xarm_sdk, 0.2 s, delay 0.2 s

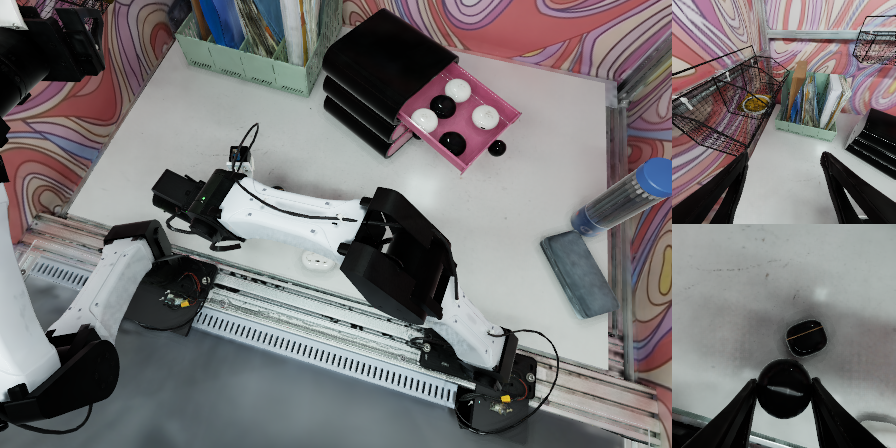R 145 170 59, 47 13 -87, 26 -96 -1, 50. L 198 362 387, 93 23 -27, 24 -97 0, 72. Camera -96 -66 696, 38 10 -92, 28 -96 0
right.set_servo_cartesian([145.1, 170.0, 59.0, -179.7, -29.5, 15.2])
right.set_gripper_position(449)
left.set_servo_cartesian([198.2, 362.2, 386.8, 179.3, -74.1, 14.6])
left.set_gripper_position(639)

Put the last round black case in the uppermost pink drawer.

right.set_servo_cartesian([161.5, 108.4, 119.2, -174.5, -31.6, 3.4])
right.set_gripper_position(234)
left.set_servo_cartesian([198.2, 362.2, 386.8, 179.2, -74.0, 14.8])
